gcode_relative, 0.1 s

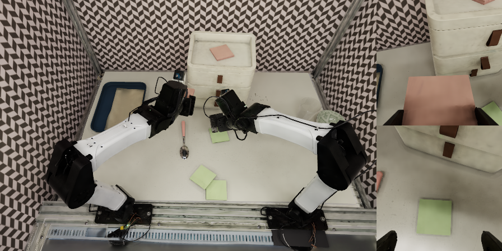R 334 -63 121, 57 14 -81, 25 -97 0, 93. L 364 106 225, 85 -18 -49, -22 -98 -2, 76. Camera -198 47 859, 57 4 -82, 3 -100 -2

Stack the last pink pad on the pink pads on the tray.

T1 G91 G1 X-4.9 Y1.1 Z-13.1 A-0.2 B1.0 C-0.2 S93.5
T2 G91 G1 X9.7 Y-7.7 Z7.9 A-0.1 B-0.2 C-1.3 S34.9
